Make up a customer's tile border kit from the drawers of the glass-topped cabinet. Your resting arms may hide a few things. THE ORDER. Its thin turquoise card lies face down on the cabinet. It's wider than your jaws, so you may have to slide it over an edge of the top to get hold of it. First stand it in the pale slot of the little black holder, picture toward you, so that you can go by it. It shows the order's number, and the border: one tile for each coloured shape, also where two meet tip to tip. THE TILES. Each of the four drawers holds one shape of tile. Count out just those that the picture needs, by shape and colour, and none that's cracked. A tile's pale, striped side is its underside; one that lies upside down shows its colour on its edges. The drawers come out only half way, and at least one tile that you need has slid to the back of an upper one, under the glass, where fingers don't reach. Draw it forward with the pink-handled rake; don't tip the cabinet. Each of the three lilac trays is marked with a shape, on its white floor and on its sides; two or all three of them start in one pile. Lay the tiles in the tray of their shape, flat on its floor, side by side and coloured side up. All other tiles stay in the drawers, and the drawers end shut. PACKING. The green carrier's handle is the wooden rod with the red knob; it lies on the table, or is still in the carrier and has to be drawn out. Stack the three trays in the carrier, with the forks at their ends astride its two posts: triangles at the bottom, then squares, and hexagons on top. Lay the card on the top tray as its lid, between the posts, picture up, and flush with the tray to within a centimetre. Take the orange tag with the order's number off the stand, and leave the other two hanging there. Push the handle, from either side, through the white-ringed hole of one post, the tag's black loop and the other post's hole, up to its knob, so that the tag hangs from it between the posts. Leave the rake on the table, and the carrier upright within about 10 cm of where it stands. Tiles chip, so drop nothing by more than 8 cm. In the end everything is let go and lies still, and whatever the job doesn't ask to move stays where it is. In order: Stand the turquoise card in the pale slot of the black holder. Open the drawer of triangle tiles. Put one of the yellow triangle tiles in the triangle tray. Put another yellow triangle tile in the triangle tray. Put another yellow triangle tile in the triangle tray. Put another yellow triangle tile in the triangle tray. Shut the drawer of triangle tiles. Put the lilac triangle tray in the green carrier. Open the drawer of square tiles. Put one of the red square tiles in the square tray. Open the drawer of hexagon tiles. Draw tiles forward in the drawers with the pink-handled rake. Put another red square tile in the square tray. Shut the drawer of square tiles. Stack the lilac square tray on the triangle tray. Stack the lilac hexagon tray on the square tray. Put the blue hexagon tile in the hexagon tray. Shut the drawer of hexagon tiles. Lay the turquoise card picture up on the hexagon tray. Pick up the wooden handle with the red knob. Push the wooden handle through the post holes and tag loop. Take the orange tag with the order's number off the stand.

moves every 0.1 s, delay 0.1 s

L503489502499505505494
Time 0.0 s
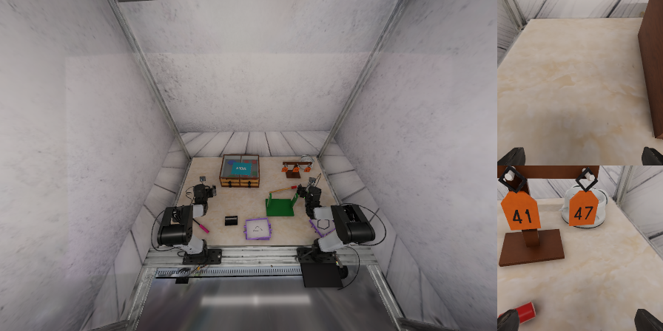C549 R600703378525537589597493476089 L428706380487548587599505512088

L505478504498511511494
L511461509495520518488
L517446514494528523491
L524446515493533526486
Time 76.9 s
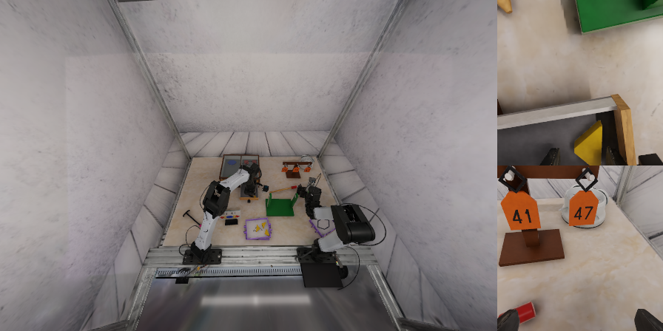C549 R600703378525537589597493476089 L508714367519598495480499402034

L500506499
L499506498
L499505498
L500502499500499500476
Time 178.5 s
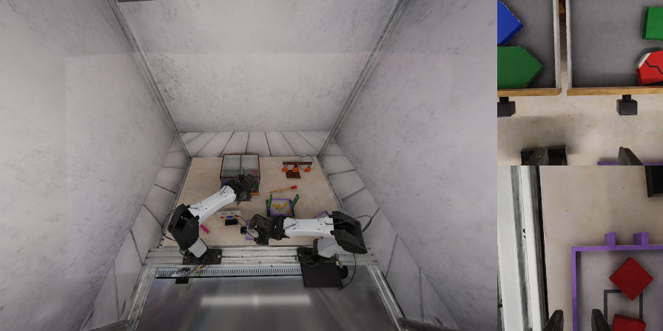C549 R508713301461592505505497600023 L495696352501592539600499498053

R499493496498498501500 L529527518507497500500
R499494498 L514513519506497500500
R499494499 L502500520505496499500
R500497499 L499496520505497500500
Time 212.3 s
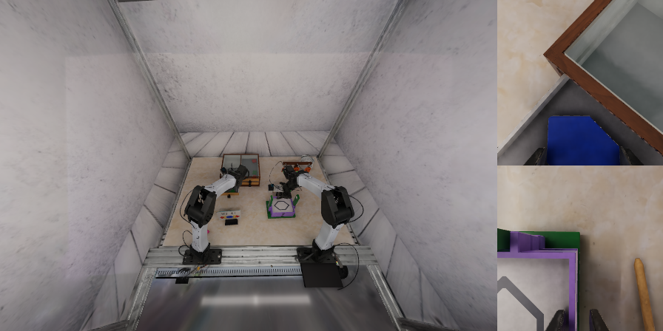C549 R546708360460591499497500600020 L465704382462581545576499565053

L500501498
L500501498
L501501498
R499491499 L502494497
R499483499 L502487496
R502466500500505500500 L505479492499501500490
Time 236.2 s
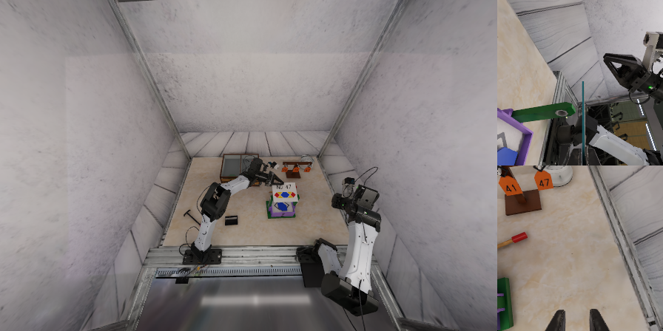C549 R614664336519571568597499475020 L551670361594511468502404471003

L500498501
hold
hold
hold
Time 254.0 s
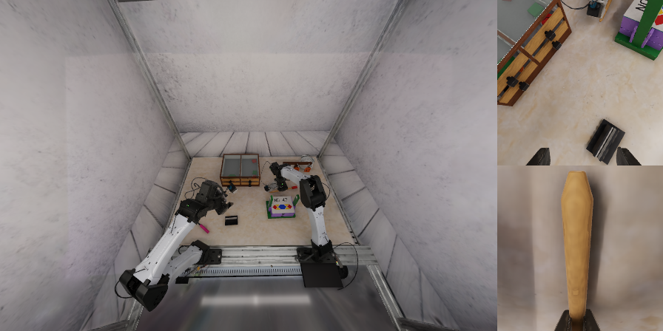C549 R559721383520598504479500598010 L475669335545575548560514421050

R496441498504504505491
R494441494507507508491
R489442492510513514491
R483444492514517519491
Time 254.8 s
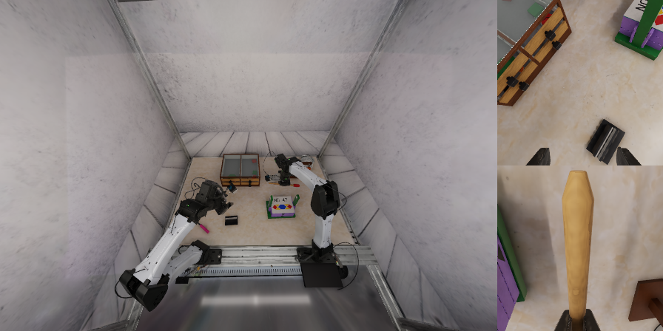C549 R553694379498598520516481597010 L475669335545575548560514421050

R458443505516532533491
R455444506515532534491
R453446509513532534491
R454447510512533534491
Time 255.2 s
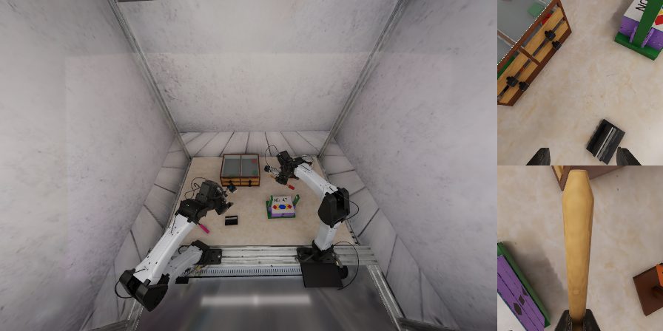C549 R545683379483593532547479586010 L475669335545575548560514421050

R454449511510534535491
R455449512508535535491
R458451509505535536491
R460451507503535536491
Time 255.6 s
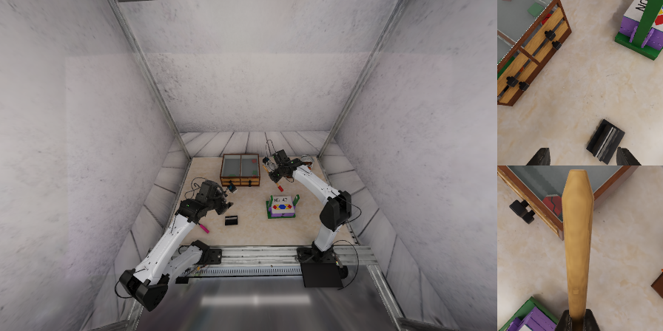C549 R533677380473587542577493564010 L475669335545575548560514421050

R463452502500535535491
R465453497498535535491
R468457490495535535491
R472460484494534534491
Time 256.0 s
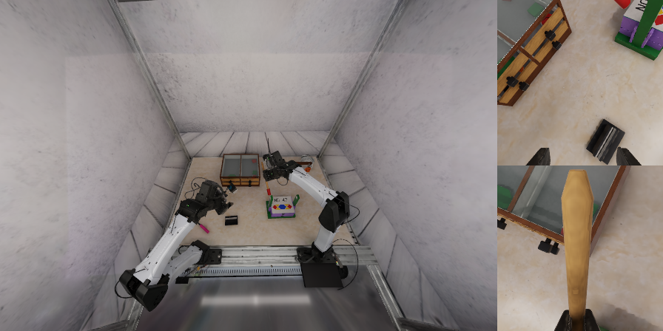C549 R524675377467584544592519533010 L475669335545575548560514421050

R475467478491534533491
R478476473488534531491
R478485473484534528491
R477490475482534525491
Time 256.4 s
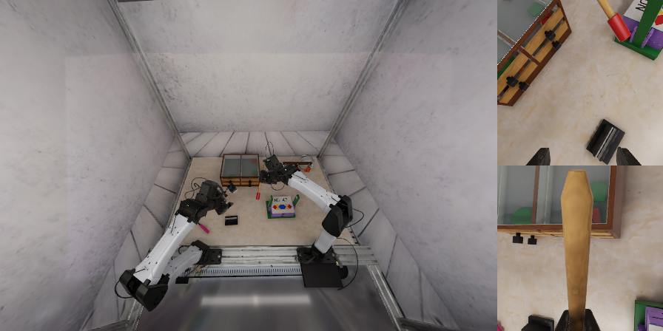C549 R517674368462583542590543496010 L475669335545575548560514421050

R475493478480533522491
R475498479477533519491
R473503483474532516491
R469506486472531514491
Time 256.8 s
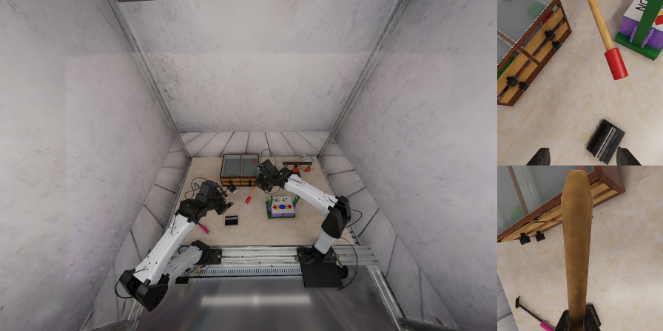C549 R511678361462587533576549457010 L475669335545575548560514421050

R469503486476526512491
R471499483480521510491
R477493484489513508491
R481488487495508506491
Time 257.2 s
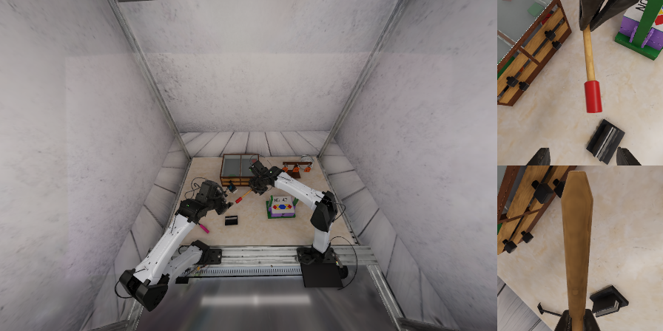C549 R503683357464591521560540430010 L475669335545575548560514421050

R486485493500504505491
R489485498502502505491
R491486501503500505491
R492486501503499504491
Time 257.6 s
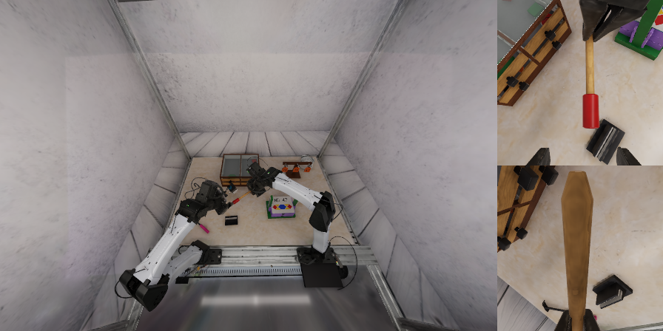C549 R502683354464591519556538426010 L475669335545575548560514421050

R492486501503499504491
R491486501504499504491
R492488501503499504491
R494491501503499503491
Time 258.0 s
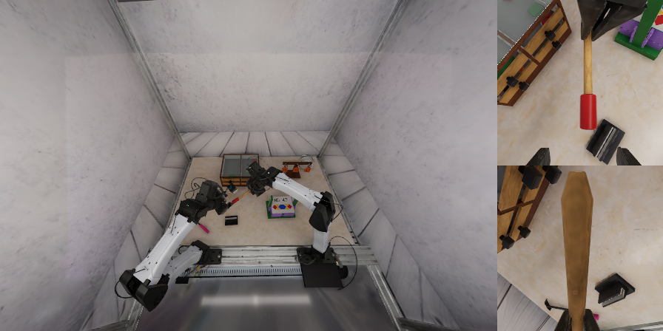C549 R501681354463591520556539427010 L475669335545575548560514421050

R495492501502499503491
R497493502502499502491
R498494501
R499496500
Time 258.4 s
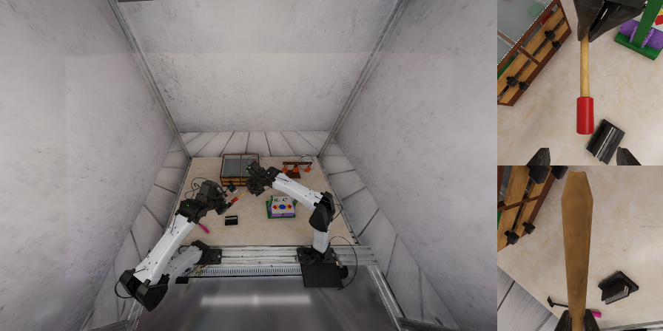C549 R500680355461590521555541428010 L475669335545575548560514421050

R500498500
R501498499
R501498499
hold
R501498499
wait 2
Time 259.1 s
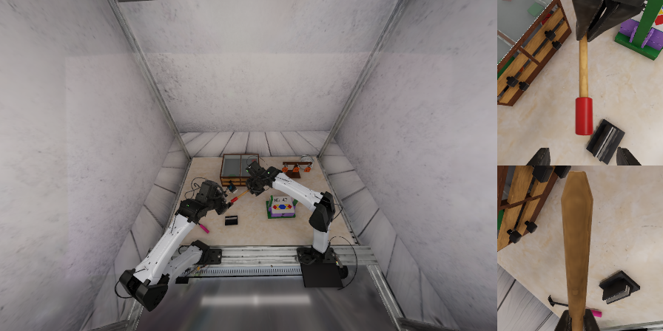C549 R500680355461590521556541428010 L475669335545575548560514421050

hold
hold
L502505502500500500495
L504510504501500499495
L507519508501500499489
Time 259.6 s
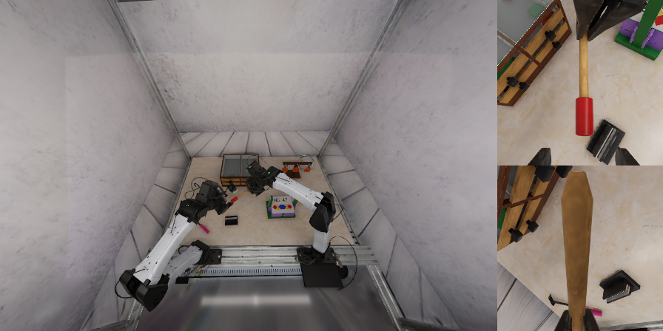C549 R500679355461589522556542428010 L476669335546574549560515422046

L509527511500500499491
L510526513500500499493
L511522513
L511516511
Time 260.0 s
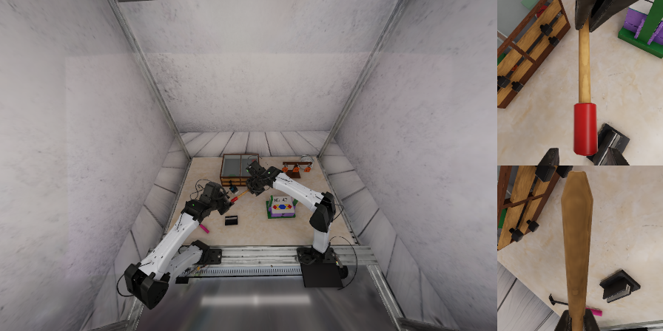C549 R500679355461589522556542428010 L477678338545575548560513421035

L510513510502500498500
L508509508
L506508505
L504505503
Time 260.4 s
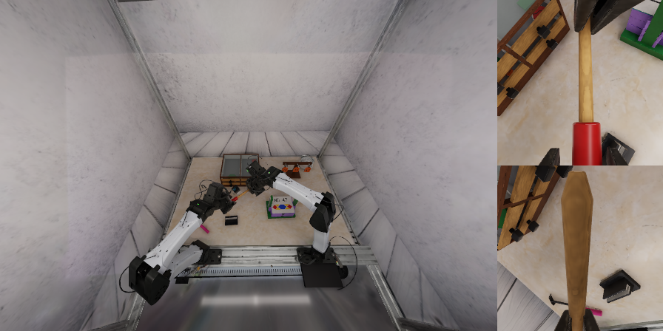C549 R500679355461589522556542428010 L479681341547574549560514421035

L502504501
L501505500
L501505499
L501506499
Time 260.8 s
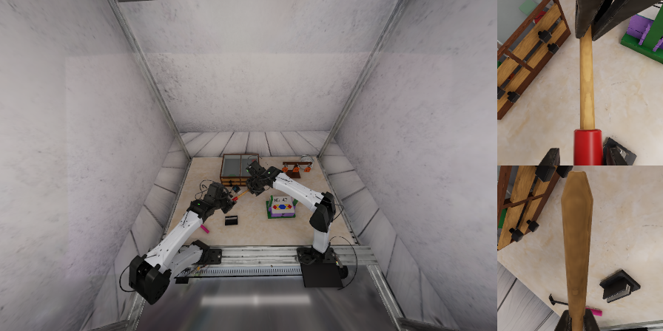C549 R500679355461589522556542428010 L480681341547573549560514421035

L500505499
L499503500
hold
L499501500501499501475
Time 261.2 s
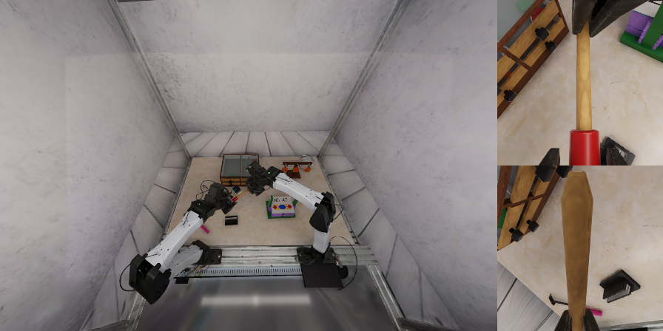C549 R500679355461589522556542428010 L480682341547574549560514422035

L500500500501499500475
L500500500500500500487
L499499500501500500491
L499499501501500500491
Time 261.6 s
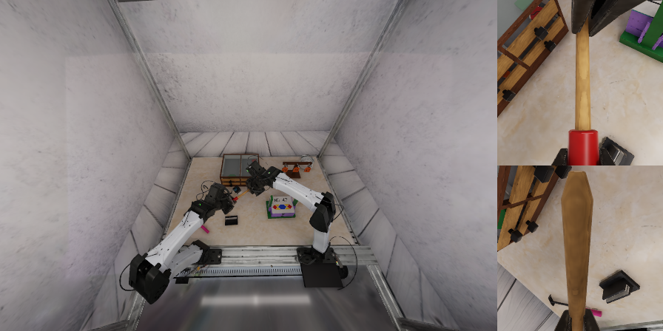C549 R500679355461589522556542428010 L480682340547574549561513421020

L499499501501500500491
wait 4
R500500500500501500526
R500500500500501500526
R499500500500500500520
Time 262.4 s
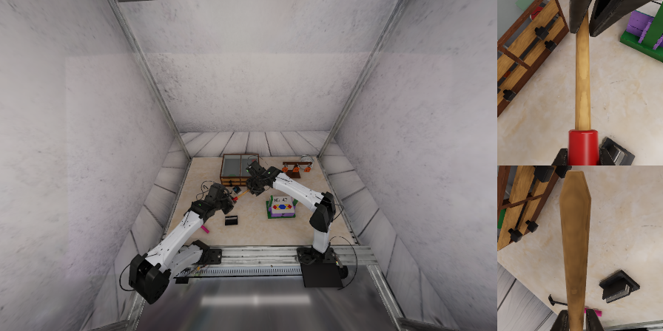C549 R500679355461589521556542428034 L480683341546574549561514422020

R500500501
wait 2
R503494499
R506487497
R510478495
R512469495
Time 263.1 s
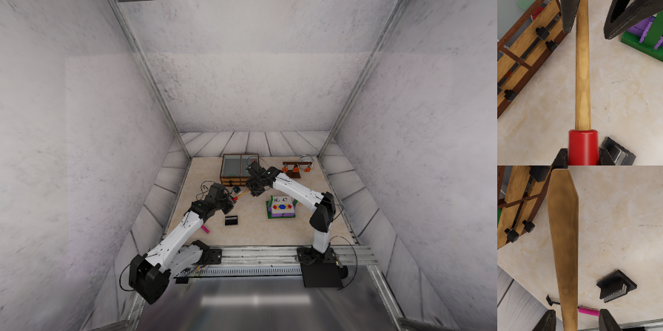C549 R501679353462591520557539428034 L480682341546574549561514422020

R524467504507498502500
R537472513512496501500
R555482523518493498507
R563490531521491495507
